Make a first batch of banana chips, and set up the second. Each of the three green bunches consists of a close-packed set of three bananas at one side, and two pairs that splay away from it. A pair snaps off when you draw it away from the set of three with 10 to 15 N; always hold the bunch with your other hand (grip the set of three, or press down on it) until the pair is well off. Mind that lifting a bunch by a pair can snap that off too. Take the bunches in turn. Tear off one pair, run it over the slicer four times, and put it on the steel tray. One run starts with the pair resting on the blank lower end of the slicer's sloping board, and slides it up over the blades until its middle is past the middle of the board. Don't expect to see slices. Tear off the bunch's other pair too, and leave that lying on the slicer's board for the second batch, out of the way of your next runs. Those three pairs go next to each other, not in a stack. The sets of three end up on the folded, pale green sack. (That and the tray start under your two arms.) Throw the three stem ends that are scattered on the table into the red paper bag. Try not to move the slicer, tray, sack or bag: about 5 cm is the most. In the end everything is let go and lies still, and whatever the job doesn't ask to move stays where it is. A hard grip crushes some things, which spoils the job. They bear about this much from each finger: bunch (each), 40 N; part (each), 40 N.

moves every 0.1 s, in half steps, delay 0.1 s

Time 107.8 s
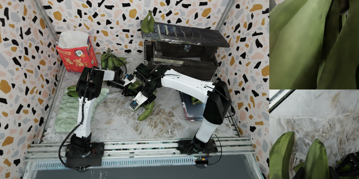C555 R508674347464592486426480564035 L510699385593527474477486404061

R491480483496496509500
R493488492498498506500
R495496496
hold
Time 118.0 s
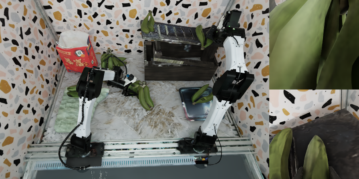C555 R604631446501557582592533476035 L510699385593527474477488404061

R326514491489490504500
R354514490489490504500
R409518494490496503500
R456520499492500501500
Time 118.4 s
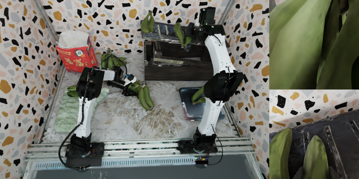C555 R577627444491556582593534486035 L510699385593527474477488404061

R502496511504512498500
R530466520516520495500
R581472516516520495500
R626478513516516495500
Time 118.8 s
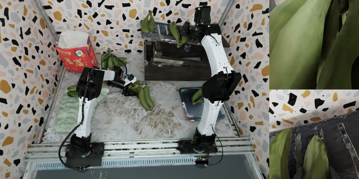C555 R576626445493555583593534486035 L510699385593527474477488404061

R674498502508516496500
R692510492504516495500
R683510491502514497500
R663512491502508497500
